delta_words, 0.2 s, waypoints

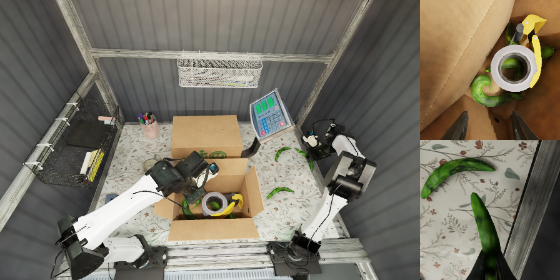R 547 808 560, -9 94 32, 95 -1 31, 13. L -27 668 305, 28 92 28, 56 8 -82, 51. Camera 897, 2 77 63, 100 -3 0

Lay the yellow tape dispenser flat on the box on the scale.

R down 3 tipaway 0 close 13 L right 28 down 9 away 9 tipaway 4 cw 3 tipright 3 open 1
